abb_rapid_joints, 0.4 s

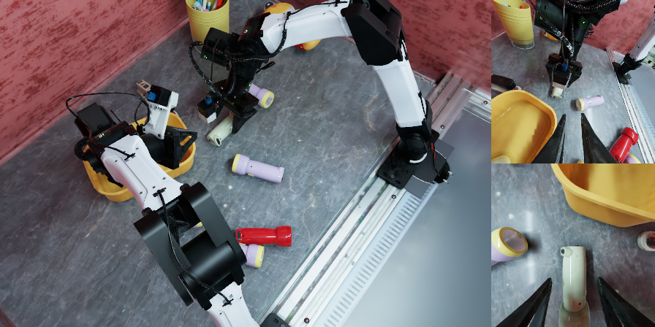R joints 22 122 92 -47 -24 -63, 392 -73 43, 4 44 -90, 100 -4 2, 59. L joints -13 110 88 -50 60 50, 365 69 171, -5 -87 -48, -95 -11 30, 18. Camera -27 365 862, 32 -40 -86, -77 -63 0
T_ROB_R: MoveAbsJ [22.0,121.8,91.7,-46.8,-23.9,-62.9], vmax, fine, tool0;
T_ROB_R: g_MoveTo 59.3;
T_ROB_L: MoveAbsJ [-12.8,110.4,88.1,-49.9,59.9,50.0], vmax, fine, tool0;
T_ROB_L: g_MoveTo 17.8;

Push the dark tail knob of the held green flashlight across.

T_ROB_R: MoveAbsJ [22.5,126.0,92.6,-45.7,-22.9,-61.7], vmax, fine, tool0;
T_ROB_R: g_MoveTo 60.2;
T_ROB_L: MoveAbsJ [-15.5,113.7,91.2,-51.2,60.6,48.8], vmax, fine, tool0;
T_ROB_L: g_MoveTo 16.8;
